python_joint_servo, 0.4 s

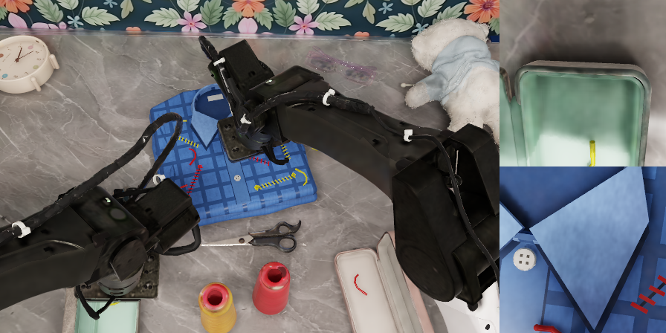R joints 36 130 108 -42 7 14, 448 -3 53, 39 15 -91, 36 -93 0, 2. L joints -42 89 52 -55 -15 -46, 206 179 45, 14 24 -96, 7 -97 -23, 14. Camera 1 -3 702, 52 -1 -85, 0 -100 1
right.servo_j([0.635, 2.270, 1.882, -0.736, 0.114, 0.237])
right.gripper.move(0.002)
left.servo_j([-0.732, 1.561, 0.908, -0.965, -0.269, -0.799])
left.gripper.move(0.014)

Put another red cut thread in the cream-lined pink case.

right.servo_j([0.658, 2.237, 1.925, -0.820, 0.108, 0.256])
right.gripper.move(0.000)
left.servo_j([-0.756, 1.511, 0.956, -1.035, -0.265, -0.829])
